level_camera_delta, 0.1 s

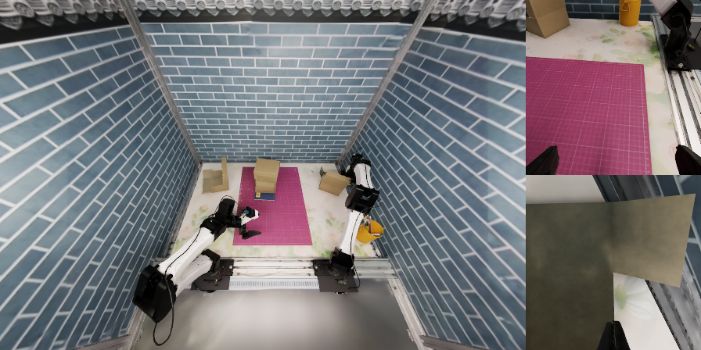R 573 817 625, 10 97 20, 89 0 -45, 2. L -21 719 289, 90 42 9, 10 0 -99, 94. Camera 884, 1 76 64, 100 -1 0

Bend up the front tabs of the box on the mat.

R484482483503496499498 L500500500500500500501
